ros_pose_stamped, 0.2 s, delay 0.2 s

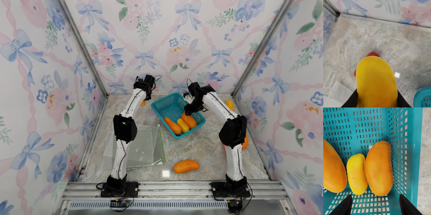R 442 -129 145, 18 11 -98, 47 -88 -1, 68. L 548 225 182, 50 34 -80, 32 -93 -20, 40. Camera -113 73 882, 63 0 -78, 0 -100 0
right_pose: {position: {x: 0.4417, y: -0.1287, z: 0.1454}, orientation: {x: -0.965, y: -0.239, z: -0.100, w: 0.031}}
right_gripper: {position: 0.0678}
left_pose: {position: {x: 0.5479, y: 0.2250, z: 0.1816}, orientation: {x: -0.940, y: -0.125, z: -0.285, w: 0.143}}
left_gripper: {position: 0.0396}

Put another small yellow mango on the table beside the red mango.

right_pose: {position: {x: 0.4060, y: -0.0603, z: 0.1630}, orientation: {x: -0.952, y: -0.284, z: -0.075, w: 0.079}}
right_gripper: {position: 0.0687}
left_pose: {position: {x: 0.5523, y: 0.2944, z: 0.1970}, orientation: {x: -0.943, y: -0.138, z: -0.271, w: 0.132}}
left_gripper: {position: 0.0360}
